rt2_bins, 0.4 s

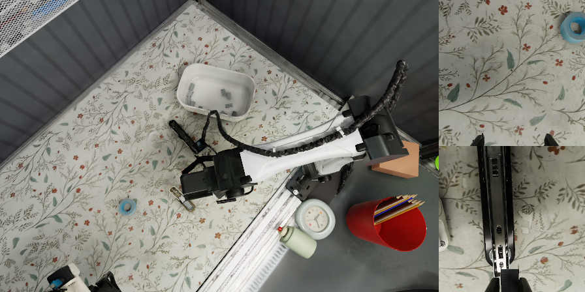R 196 -99 84, 15 -13 -98, -16 -98 10, 12. L 245 295 129, 48 -10 -87, -21 -98 0, 47. Camera 139 -8 760, 18 -21 -96, -76 -65 0

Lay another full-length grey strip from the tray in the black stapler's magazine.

0 126 129 111 129 127 130 232 128 128 128 128 128 128 128
